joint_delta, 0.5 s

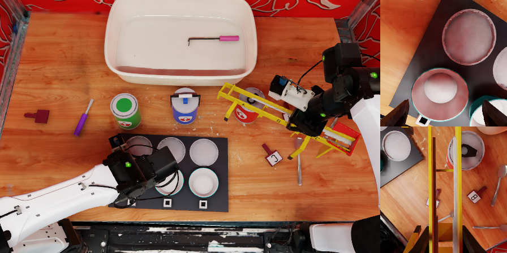R joints 3 87 83 -78 -12 -54, 285 -255 184, 14 22 -97, 84 -54 0, 36. L joints -57 81 48 -55 -16 -84, 161 138 58, 25 12 -96, 46 -89 1, 87. Camera -12 18 860, 38 -3 -93, 1 -100 3

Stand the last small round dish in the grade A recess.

R593393435464505551464 L591399546366505580501
